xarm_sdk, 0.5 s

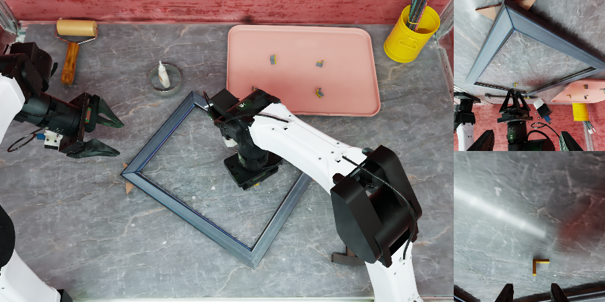R 290 -54 43, -14 -8 -99, 50 -87 0, 27. L 340 222 151, -1 -66 -75, 100 -1 -1, 54. Camera 15 13 836, 40 -1 -92, 0 -100 1
right.set_servo_cartesian([290.2, -54.2, 42.5, -179.8, 9.0, 29.9])
right.set_gripper_position(264)
left.set_servo_cartesian([339.7, 221.7, 151.2, -179.6, 41.6, 90.0])
left.set_gripper_position(518)

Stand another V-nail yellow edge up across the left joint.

right.set_servo_cartesian([289.4, -57.1, 24.7, -180.3, 11.4, 29.9])
right.set_gripper_position(274)
left.set_servo_cartesian([339.6, 221.5, 151.1, -179.5, 41.6, 90.1])
left.set_gripper_position(521)
